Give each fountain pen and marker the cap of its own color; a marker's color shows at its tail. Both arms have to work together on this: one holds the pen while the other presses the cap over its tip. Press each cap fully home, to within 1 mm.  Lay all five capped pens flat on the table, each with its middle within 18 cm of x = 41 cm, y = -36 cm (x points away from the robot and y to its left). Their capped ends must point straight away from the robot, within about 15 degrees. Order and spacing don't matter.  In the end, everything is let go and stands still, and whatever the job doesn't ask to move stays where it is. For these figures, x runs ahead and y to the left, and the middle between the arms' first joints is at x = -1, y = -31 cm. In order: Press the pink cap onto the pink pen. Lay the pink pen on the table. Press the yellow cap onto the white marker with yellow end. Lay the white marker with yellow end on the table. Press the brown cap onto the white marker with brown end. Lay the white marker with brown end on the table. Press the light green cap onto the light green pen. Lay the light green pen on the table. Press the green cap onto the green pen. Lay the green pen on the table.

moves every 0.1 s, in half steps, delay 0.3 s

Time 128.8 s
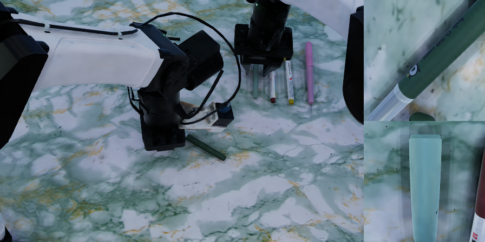C560 R537676377500600500600500491029 L492678337499600501514501401016

L502444500
L505434508501492492490
L503430514503484486490
L500438518502474480490
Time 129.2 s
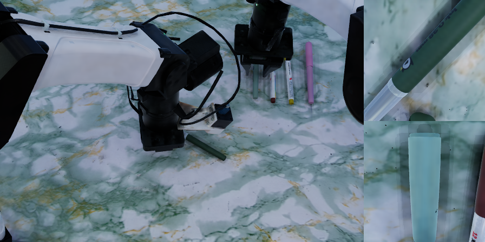C560 R537676376500600500600500491029 L491677336497600499513499401016

L499446530501462474490
L502456536499454468490
L504464536499452466490
L505468534500450464490
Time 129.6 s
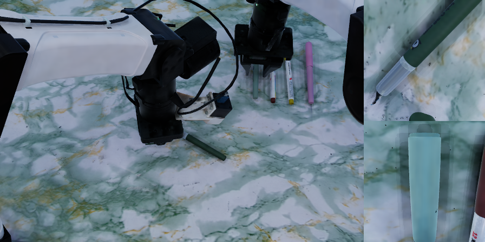C560 R537676376500600500600500491029 L490671338502600498521497402016

L509468535502450464490
L512466537502450462490
L514466543504450459490
L514464545504448459490
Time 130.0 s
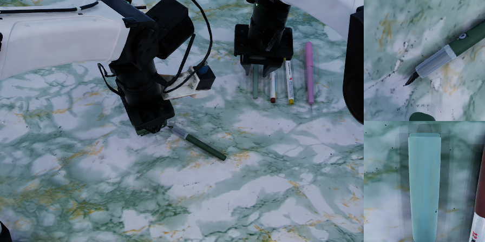C560 R537676376500600500600500491029 L487669342514599496543490410016

L514464545504450459490
L515460547504450459490
L513460549506450459490
R500494500 L513460551506448461490
